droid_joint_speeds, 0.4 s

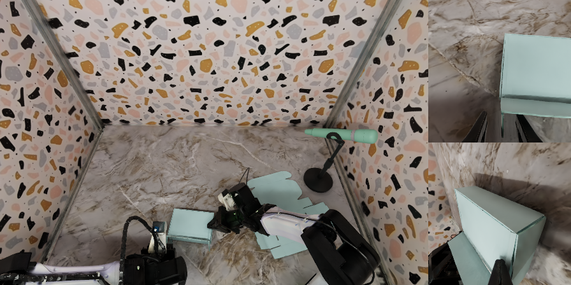R joints 37 95 41 1 -38 53, 224 -6 53, 1 77 -63, -3 -63 -77, 0. L joints -75 67 25 -30 -45 -68, 161 144 54, 74 -3 -67, -2 -100 3, 29. Camera -74 -29 859, 65 2 -76, 2 -100 -1

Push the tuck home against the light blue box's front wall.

[0.00, 0.00, 0.00, 0.00, 0.00, 0.00, 1.00, -0.39, 0.01, 0.28, -0.72, -0.07, -0.59, 0.68]
